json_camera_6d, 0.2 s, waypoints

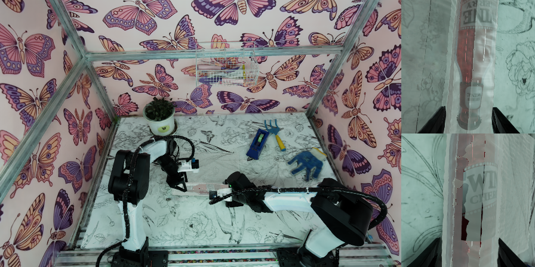R 109 251 903, -39 11 91, -2 -99 11, 61. L -70 230 909, 50 77 40, 2 45 -89, 54. Camera 889, -2 -64 -77
{"right": {"position": [0.109, 0.251, 0.903], "rotation": [-0.920, -0.027, -0.390, -0.018, -0.994, 0.112], "gripper": 0.061}, "left": {"position": [-0.070, 0.230, 0.909], "rotation": [0.867, -0.453, -0.209, 0.018, 0.448, -0.894], "gripper": 0.054}}

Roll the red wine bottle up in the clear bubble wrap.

{"right": {"position": [0.110, 0.270, 0.884], "rotation": [-0.914, -0.082, -0.397, -0.039, -0.957, 0.287], "gripper": 0.051}, "left": {"position": [-0.072, 0.260, 0.880], "rotation": [0.870, -0.479, -0.121, 0.013, 0.267, -0.964], "gripper": 0.068}}
